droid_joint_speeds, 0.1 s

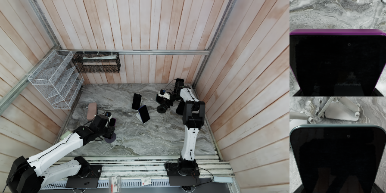R joints -3 126 102 -56 -46 -80, 466 -215 100, 17 72 -67, 98 -20 4, 71. L joints -34 61 37 -33 -11 -14, 242 177 108, 55 -15 -82, -30 -95 -2, 72. Camera -128 -63 888, 64 -1 -77, -2 -100 0

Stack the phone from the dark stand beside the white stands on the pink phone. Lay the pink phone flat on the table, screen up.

[0.00, 0.00, 0.01, -0.04, 0.02, 0.01, 0.68, 0.00, -0.02, 0.00, -0.01, 0.00, 0.03, 0.68]
